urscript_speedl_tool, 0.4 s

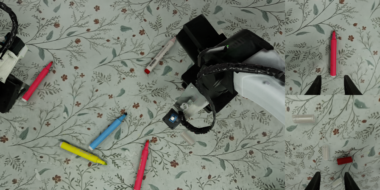R 134 669 182, -2 100 3, -67 -3 74, 36. L -282 667 206, 22 91 36, 86 0 -52, 36. Camera 750, 0 97 26, 100 0 0

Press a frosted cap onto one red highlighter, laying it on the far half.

speedl(in_tool([0.001, -0.002, 0.000, 0.01, 0.00, 0.00]), a=5) # right
rq_move(157) # right
speedl(in_tool([0.004, -0.002, -0.002, 0.01, 0.01, 0.01]), a=5) # left
rq_move(155) # left
